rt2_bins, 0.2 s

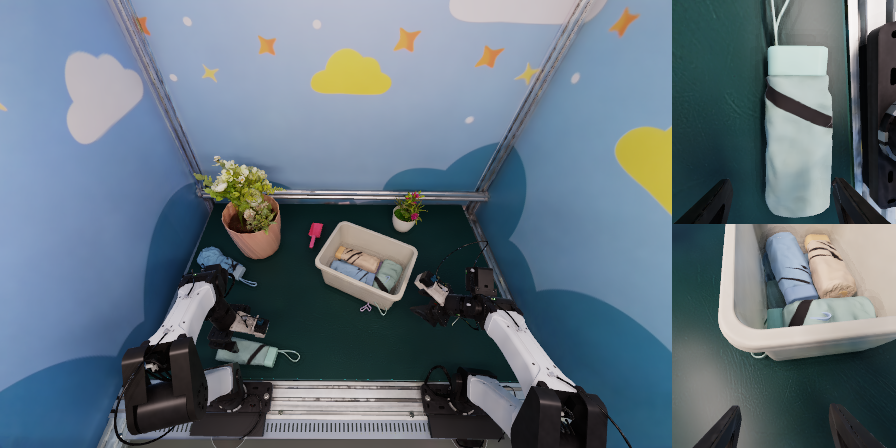R 230 -213 124, 41 64 -65, 84 -54 -1, 60. L 137 305 75, -13 -19 -97, -98 14 11, 73. Camera -140 40 882, 66 -1 -75, 1 -100 1

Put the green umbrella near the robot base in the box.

0 128 128 128 128 128 128 90 128 128 128 129 128 128 51
